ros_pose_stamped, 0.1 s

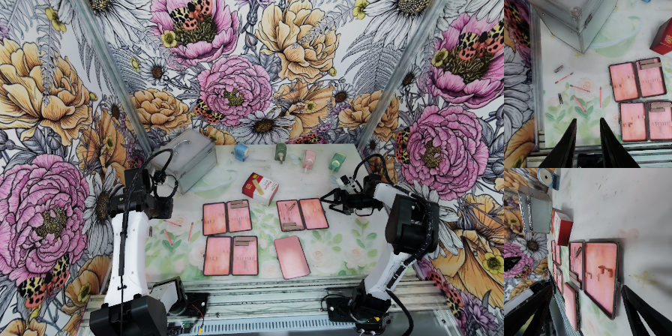R 374 -257 75, 23 78 -58, 9 -61 -79, 93. L 250 361 205, 47 1 -88, 0 -100 -1, 30. Camera -130 66 885, 64 0 -76, 3 -100 2
right_pose: {position: {x: 0.3741, y: -0.2565, z: 0.0746}, orientation: {x: -0.890, y: 0.013, z: -0.123, w: 0.440}}
right_gripper: {position: 0.0925}
left_pose: {position: {x: 0.2500, y: 0.3612, z: 0.2052}, orientation: {x: -0.970, y: 0.003, z: -0.242, w: 0.005}}
left_gripper: {position: 0.0304}

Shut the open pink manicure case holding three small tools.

right_pose: {position: {x: 0.3694, y: -0.2607, z: 0.0505}, orientation: {x: -0.871, y: 0.025, z: -0.114, w: 0.478}}
right_gripper: {position: 0.0928}
left_pose: {position: {x: 0.2499, y: 0.3609, z: 0.2049}, orientation: {x: -0.970, y: 0.003, z: -0.241, w: 0.004}}
left_gripper: {position: 0.0295}
